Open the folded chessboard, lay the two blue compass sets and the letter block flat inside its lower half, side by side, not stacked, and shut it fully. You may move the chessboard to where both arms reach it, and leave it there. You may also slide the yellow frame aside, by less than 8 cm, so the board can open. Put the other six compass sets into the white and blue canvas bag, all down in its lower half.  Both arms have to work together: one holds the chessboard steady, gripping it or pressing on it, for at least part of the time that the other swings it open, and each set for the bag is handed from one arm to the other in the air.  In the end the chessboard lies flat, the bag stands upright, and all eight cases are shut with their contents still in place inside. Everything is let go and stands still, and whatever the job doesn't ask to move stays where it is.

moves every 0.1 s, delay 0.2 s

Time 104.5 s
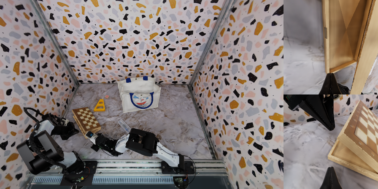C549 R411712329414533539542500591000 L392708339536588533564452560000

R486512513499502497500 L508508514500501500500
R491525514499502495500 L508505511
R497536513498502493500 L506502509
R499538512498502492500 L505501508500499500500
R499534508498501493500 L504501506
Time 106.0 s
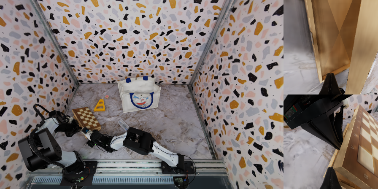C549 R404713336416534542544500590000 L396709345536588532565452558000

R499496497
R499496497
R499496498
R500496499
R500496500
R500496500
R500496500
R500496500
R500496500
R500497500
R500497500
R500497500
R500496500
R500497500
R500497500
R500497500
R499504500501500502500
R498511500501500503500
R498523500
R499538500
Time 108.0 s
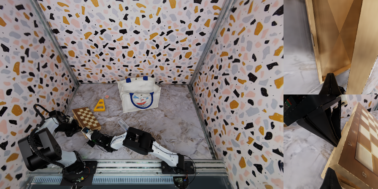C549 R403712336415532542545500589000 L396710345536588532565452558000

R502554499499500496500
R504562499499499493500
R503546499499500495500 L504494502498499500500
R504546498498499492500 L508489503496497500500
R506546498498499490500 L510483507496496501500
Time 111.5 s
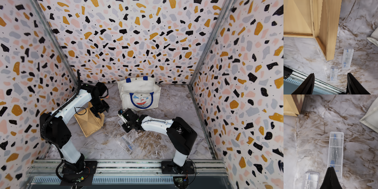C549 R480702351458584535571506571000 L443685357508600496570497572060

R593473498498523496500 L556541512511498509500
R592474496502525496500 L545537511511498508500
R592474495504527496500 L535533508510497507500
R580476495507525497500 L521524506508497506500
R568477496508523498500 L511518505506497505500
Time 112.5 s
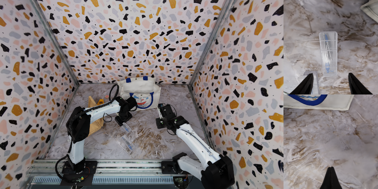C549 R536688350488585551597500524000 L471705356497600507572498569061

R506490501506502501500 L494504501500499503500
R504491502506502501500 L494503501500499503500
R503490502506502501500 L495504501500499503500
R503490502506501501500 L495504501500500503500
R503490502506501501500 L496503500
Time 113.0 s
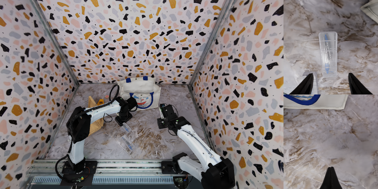C549 R537688350489585551598499522000 L471705357496600507572498570060

R502491503505501501500 L497501500
R501494503504501501500 L498500499
R500497504
R499498503
R499498503
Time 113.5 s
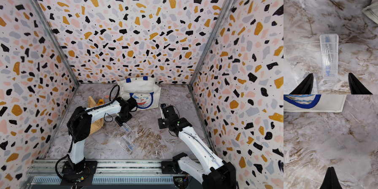C549 R538686350489583555598499521000 L470706357494600508572499570060

R499499502
R500499501
hold
hold
hold
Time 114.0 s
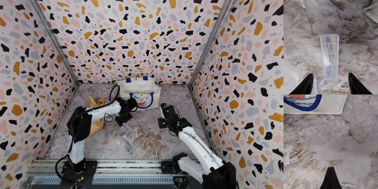C549 R538685351489582556598499520000 L470706356493600507572500570061

hold
L503508503502500498500
L506517506503500497500
L506527507503500497500
L508531508504500497500
L507532507503500497500
L506529506502500498500
L506522507502500498500
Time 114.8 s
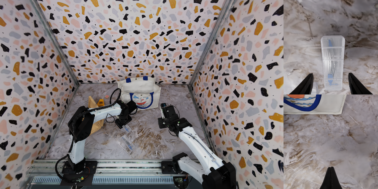C549 R538685351489582556598499520000 L469716355492600506572501570061

L506516507503500498500
L504512505
L503511503501500499500
L502511503501500499473
L503510504501500499473
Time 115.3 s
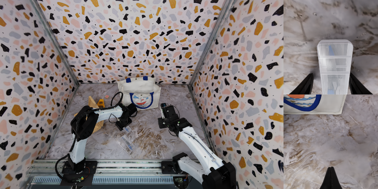C549 R538685351489582556598499520000 L469721355492600506572501570061

L501509501500500500485
L500500500
hold
hold
L500500500500500500514
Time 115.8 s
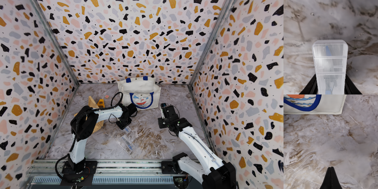C549 R538685351489582556598499520000 L470721356493600507572500570040

L496494495498501502494
L492488491496503503490
L486457495497508502489
L479426498497514501494
L469403510503519497494
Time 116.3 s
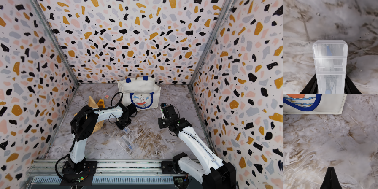C549 R538685351489582556598499520000 L467720353489599503573506568040

L458394520508522493494
L438408517509519496504
L426426512508516500500
L415452507505509504500
L410468505504503506500
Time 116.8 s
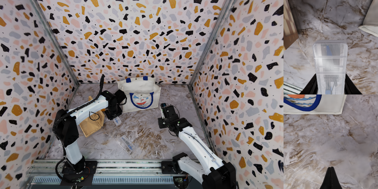C549 R538685351489582556598499520000 L449687360495599512583498555040

L411497509503499506500
L416520513502497505500
L433546520503497500500
L448559528506498496500
L470557529508499494500
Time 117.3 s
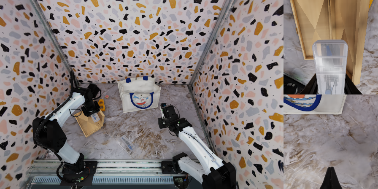C549 R538685351489582556598499520000 L412690361488599506578505562040

L486551529508500493500
L499534525509502494500
L503523519508502496500
L503512514506502497500
L502507511505501498500
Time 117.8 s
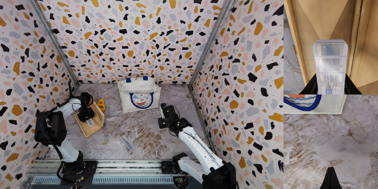C549 R538685351489582556598499520000 L404711363492600504576504564040

L502503511504501498500
L502501510504500498500
L502499510504500498500
L502499510504500498500
L502499510504500498500
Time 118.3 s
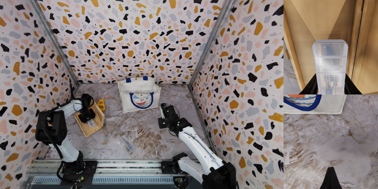C549 R538685351489582556598499520000 L404713363492600504577503564040

L502499510504500498500
L501498509504500498500
L501498506503500498500
L500498504
L500498503
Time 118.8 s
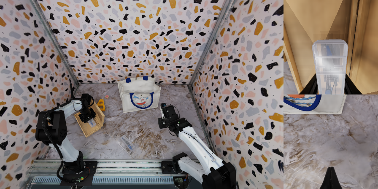C549 R538685351489582556598499520000 L404713365494600507577500564040

L500498502
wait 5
L499499501
L499499501
hold
hold
hold
L501504503501501501500
L501509505503501501500
L502515503
L502522499
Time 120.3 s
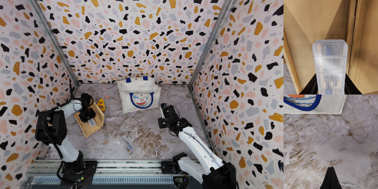C549 R538685351489582556598499520000 L404713366494599509577498564040

L502524494497501501500
L501523492496501501500
L501518493496501501500
L501515491496501501500
L501512491497501501500
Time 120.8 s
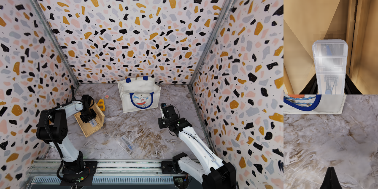C549 R538685351489582556598499520000 L404718367494599510577498564040

L501511491497501501500
L501510490496501501514
L501508491496501501509
L501506489495501501506
L502505488495501500500
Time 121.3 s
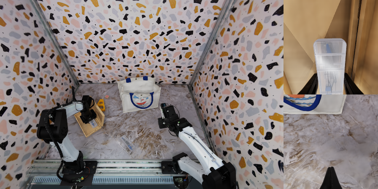C549 R538685351489582556598499520000 L404719366494599510577498564051

L501497485494500500500
L501489483493500500500
L501474479491498500500
L501459479491496500500
L504443464488488505511
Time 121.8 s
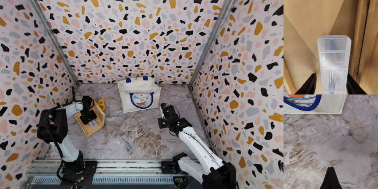C549 R538685351489582556598499520000 L404718364494600505577501564050

L507436446484481511511
L525447433482476514506
L539459428482472515500
L555477435487473512500
L564486445493475509500
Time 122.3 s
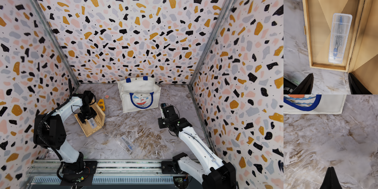C549 R538685351489582556598499520000 L413698352487599493567514573060

L571495459500481505500
L577501469505486500500
L579509477507494497500
L582517483509500494500
L578521486509504493500
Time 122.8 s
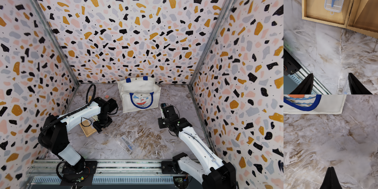C549 R538685351489582556598499520000 L444696336483598492560517578060

L574521487510507492500
L560517489509507492500
L549514490508506494500
L530510493505503497500
L518507495504502499500
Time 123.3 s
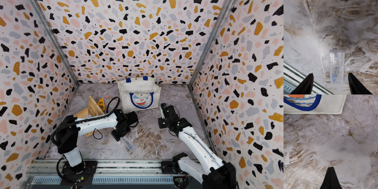C549 R538685351489582556598499520000 L472704329493600504573502568060

L507504498
L501503499
L498503500501498503500
L497503500501498503500
L496503500500498503500
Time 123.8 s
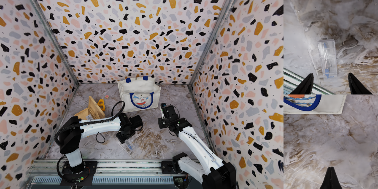C549 R538685351489582556598499520000 L477705328497600507575498566060

L496502500500498503500
L497502499500498503500
L497501499
L497500499
L497500498
